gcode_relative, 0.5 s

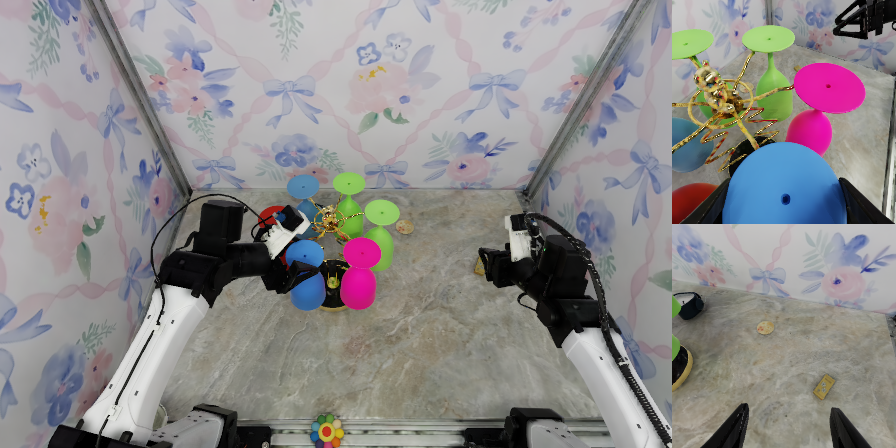R 339 -280 247, 85 18 -49, 20 -98 0, 60. L 283 131 308, 40 -76 -51, -88 -48 2, 74. Camera -110 62 902, 62 1 -78, 1 -100 -1

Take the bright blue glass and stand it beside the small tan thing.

T2 G91 G1 X2.0 Y-2.1 Z24.7 A-2.4 B5.7 C-0.5 S64.0
